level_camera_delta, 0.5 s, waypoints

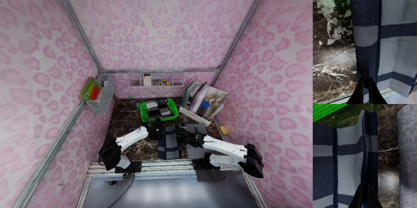R 164 797 295, -24 87 42, 96 27 -1, 9. L 2 797 296, 29 95 8, 96 -29 -1, 9. Camera 898, -2 77 64, 100 2 0

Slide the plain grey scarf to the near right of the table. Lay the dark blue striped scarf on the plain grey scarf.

R549426506499500499491 L548426508501500498491
